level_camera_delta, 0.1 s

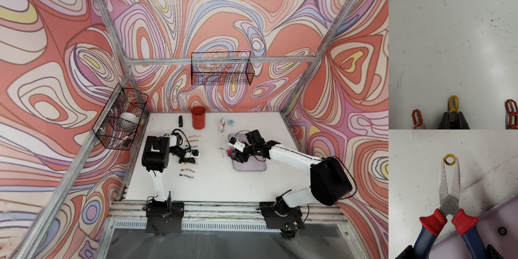R 219 793 440, -50 81 30, 51 0 86, 67. L -37 863 429, 68 71 -18, -26 0 -97, 8. Camera 880, -3 78 63, 100 4 0

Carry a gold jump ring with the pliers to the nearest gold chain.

R462504482500497500494 L500500500500500500498
